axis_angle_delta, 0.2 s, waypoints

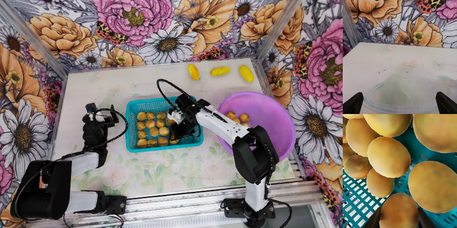R 281 5 52, -26 47 -85, 37 -76 -53, 45. L 392 339 116, 95 22 -23, 23 -97 1, 93. Camera 45 4 822, 42 2 -91, 2 -100 -1

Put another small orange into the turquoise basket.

right position: -0.3 -0.3 -1.1; rotation: -0.44 0.40 -0.80 0.8; gripper: 4.0
left position: 0.0 0.0 0.0; rotation: 0.33 -0.06 0.94 0.1
